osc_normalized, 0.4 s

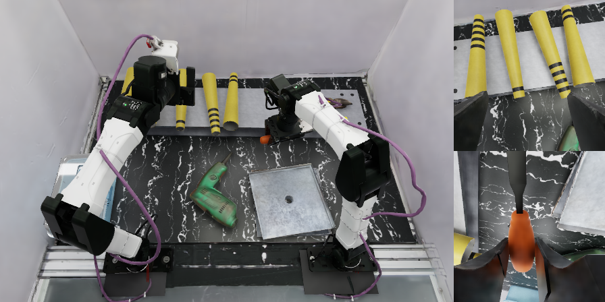R 351 -106 139, 15 -2 -99, -96 -25 -14, 26. L 404 182 323, 89 -15 -43, -16 -99 0, 88. Camera -174 33 940, 51 1 -86, 0 -100 -1

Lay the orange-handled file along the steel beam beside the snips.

[0.297, -0.030, -0.007, 0.026, -0.058, -0.154, 1.00, 0.000, 0.000, 0.000, 0.000, 0.000, 0.000, -0.97]
